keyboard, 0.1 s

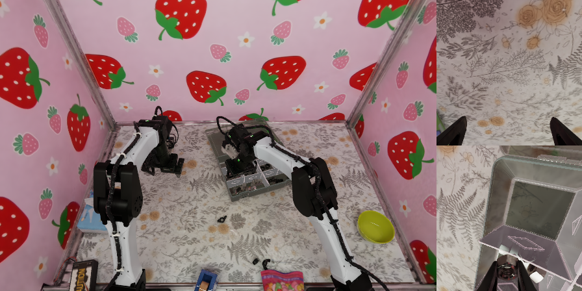R 37 852 553, -35 93 7, 83 28 48, 23. L -212 798 525, 0 100 0, 99 0 -12, 96. Camera 900, -2 77 64, 100 2 0

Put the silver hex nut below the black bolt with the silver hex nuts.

R> x23
